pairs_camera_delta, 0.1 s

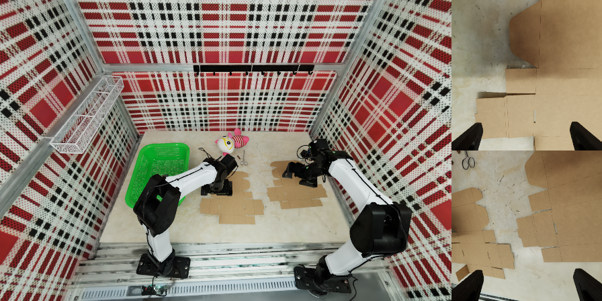R 303 128 829, -34 41 84, 91 38 19, 87. L -42 198 863, -4 54 84, 100 2 3, 86. Camera 855, 2 -66 -75

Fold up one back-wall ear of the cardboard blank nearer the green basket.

R: position x=+0 y=+0 z=+0 rotation rx=+0.0 ry=-0.1 rz=+0.1 grip=+1 | L: position x=+1 y=-13 z=+39 rotation rx=+2.3 ry=+3.7 rz=-0.3 grip=+1
